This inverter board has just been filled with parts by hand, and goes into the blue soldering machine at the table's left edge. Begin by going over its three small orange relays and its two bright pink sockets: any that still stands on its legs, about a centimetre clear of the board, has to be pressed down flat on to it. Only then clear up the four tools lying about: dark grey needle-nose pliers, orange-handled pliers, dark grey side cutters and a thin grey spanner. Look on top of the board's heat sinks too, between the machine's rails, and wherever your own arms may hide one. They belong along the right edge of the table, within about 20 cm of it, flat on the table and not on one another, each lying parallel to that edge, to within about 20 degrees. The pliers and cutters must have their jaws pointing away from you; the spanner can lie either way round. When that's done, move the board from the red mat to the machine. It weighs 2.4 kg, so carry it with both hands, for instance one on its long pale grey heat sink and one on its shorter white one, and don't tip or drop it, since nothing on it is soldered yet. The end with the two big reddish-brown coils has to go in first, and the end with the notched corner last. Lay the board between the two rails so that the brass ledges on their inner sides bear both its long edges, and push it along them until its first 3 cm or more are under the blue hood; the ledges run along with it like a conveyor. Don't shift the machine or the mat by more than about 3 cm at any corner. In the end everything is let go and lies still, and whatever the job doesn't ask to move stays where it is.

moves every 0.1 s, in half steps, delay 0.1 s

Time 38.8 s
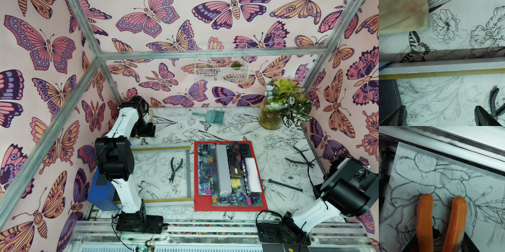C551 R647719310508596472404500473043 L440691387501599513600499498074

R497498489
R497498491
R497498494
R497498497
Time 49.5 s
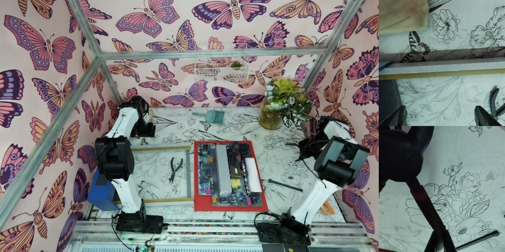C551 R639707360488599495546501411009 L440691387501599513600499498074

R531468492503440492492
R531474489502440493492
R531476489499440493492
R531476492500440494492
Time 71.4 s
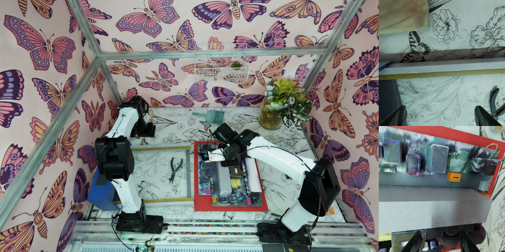C551 R535690353487595527486472595044 L440691387501599513600499498074

R426500499510464493500
R425500500510460490500
R435500505509466492500
R431502498507464490500
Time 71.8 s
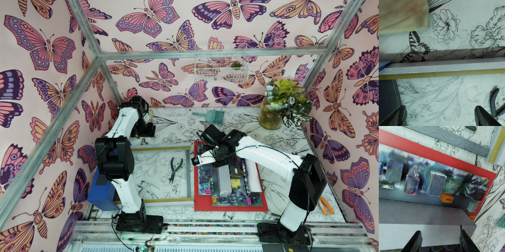C551 R522689352485595528468468589044 L440691387501599513600499498074

R432504493507462487500
R441502496507466490500
R434504492506462489500
R432506490506460486500
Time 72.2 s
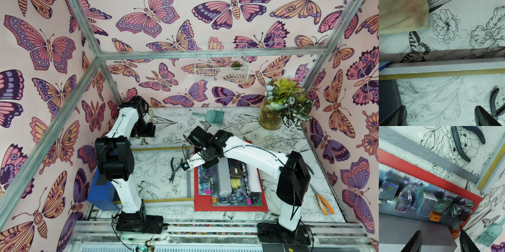C551 R511689352483594528451467581044 L440691387501599513600499498074

R442506495506466489500
R437508489506462486500
R435508491507460485500
R442506495506466486500
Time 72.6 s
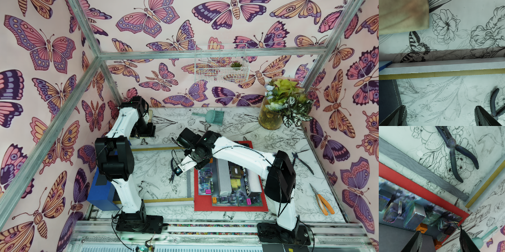C551 R500689351482594528436467570044 L440691387501599513600499498074

R438512491507464485500
R438516488506460480500
R449514491506466483500
R446526488505462482500
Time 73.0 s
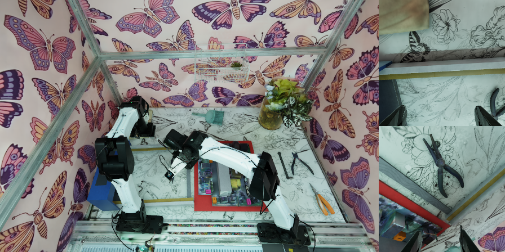C551 R487689350481594529424467556044 L440691387501599513600499498074

R451534487505460479500
R456532492503466480500
R468548490503468480500
R487556487502470479500
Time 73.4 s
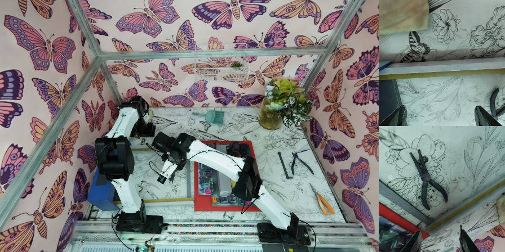C551 R477691350480593529414469541044 L440691387501599513600499498074

R493556490503470480500
R489550494503474483500
R490542496502480487500
R492540497502482490500
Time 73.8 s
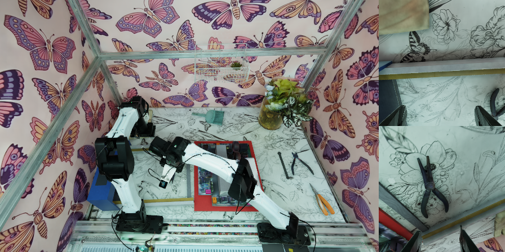C551 R475697349484595528408475529044 L440691387501599513600499498074

R497534497502484490500
R497532497502486493500
R500536497502486493500
R499540496500486492500
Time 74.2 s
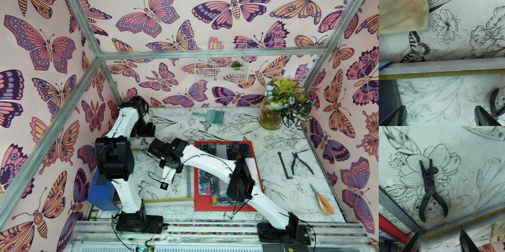C551 R475700348485595527405478523044 L440691387501599513600499498074

R497532497502486493500
R494518500503490497500
R496518499503492497500
R499518499501496496500
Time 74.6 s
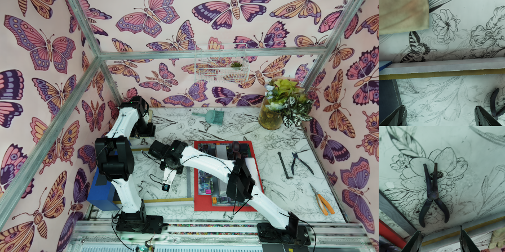C551 R475703348486595527404480519044 L440691387501599513600499498074

R500516497
R499512496
R497512497
R499512496
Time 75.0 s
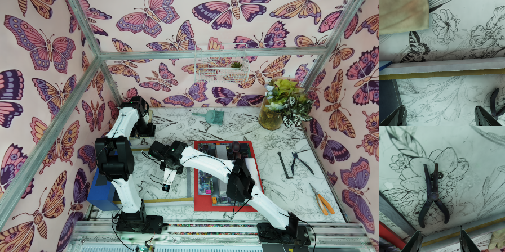C551 R475704348486595527404481518044 L440691387501599513600499498074

R500512497
R501514499
R503512500
R503510500
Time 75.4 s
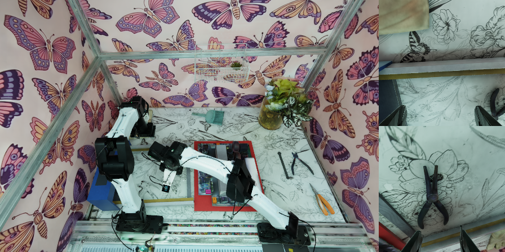C551 R475704348486595528403481517044 L440691387501599513600499498074

R501504501
R501502501
hold
hold
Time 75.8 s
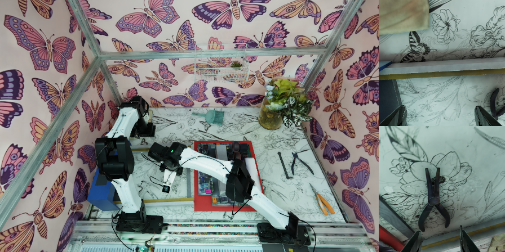C551 R475706348487595527403482517044 L440691387501599513600499498074

R499496501
hold
hold
hold
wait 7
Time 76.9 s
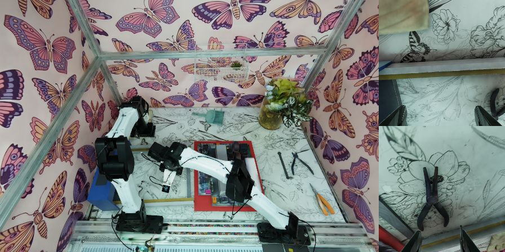C551 R474705348487595528403481517044 L440691387501599513600499498074

hold
R504522501
R507540504
R507546504
R500532506
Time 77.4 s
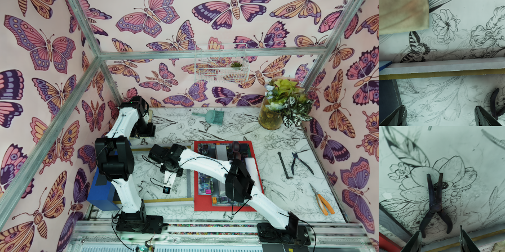C551 R476711347489596526403484517044 L440691387501599513600499498074

R490512510503498509500
R491510511503498509500
R496508510503500506500
R497506508503500506500
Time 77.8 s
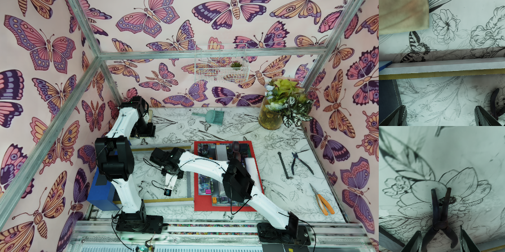C551 R475716348489596526403484517044 L440691387501599513600499498074

R498504507
R500510506
R500508506
R498504507
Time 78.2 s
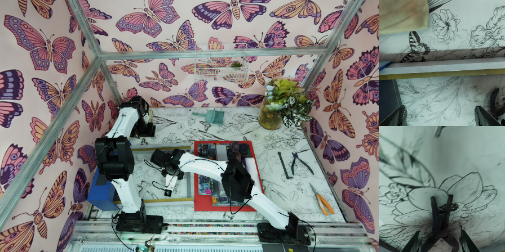C551 R475719348488596527403483517044 L440691387501599513600499498074

R500502506
R501500504
hold
R504500501
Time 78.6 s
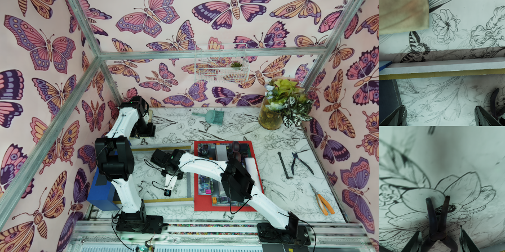C551 R474719349487595528403482517044 L440691387501599513600499498074

R504498501
R504498501
R504498501
R504498501
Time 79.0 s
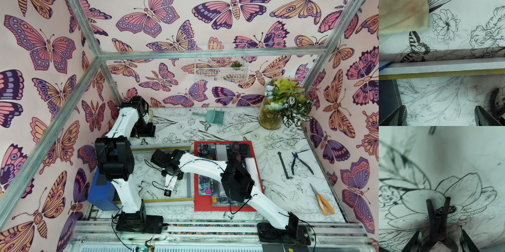C551 R474720349487595528403482517044 L440691387501599513600499498074

R504498501
R504498501
R504498501
R504498501
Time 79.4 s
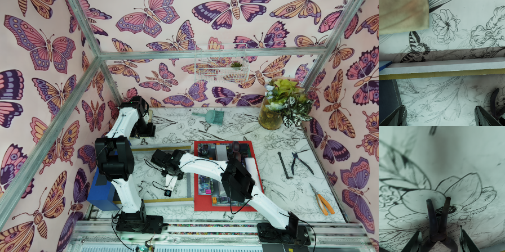C551 R474719349486595528403481516044 L440691387501599513600499498074

R504498501
R504498501500500500460
R504498501500500500460
R499494501500500500476
